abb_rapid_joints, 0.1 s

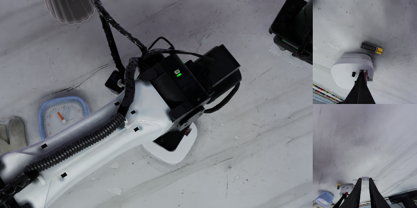R joints 12 115 102 -74 0 42, 381 -212 111, 1 1 -100, -49 -87 -1, 15. L joints -51 123 99 -66 0 -111, 257 -17 48, -1 -1 -100, 87 -49 -1, 0. Camera 154 0 753, 19 1 -98, 4 -100 0
T_ROB_R: MoveAbsJ [12.4,115.5,101.7,-74.3,-0.5,42.2], vmax, fine, tool0;
T_ROB_R: g_MoveTo 14.6;
T_ROB_L: MoveAbsJ [-50.7,122.9,99.0,-65.8,0.4,-111.3], vmax, fine, tool0;
T_ROB_L: g_MoveTo 0.0;

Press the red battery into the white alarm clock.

T_ROB_R: g_MoveTo 0.0;
T_ROB_L: MoveAbsJ [-50.1,121.4,102.0,-71.0,-1.2,-111.1], vmax, fine, tool0;
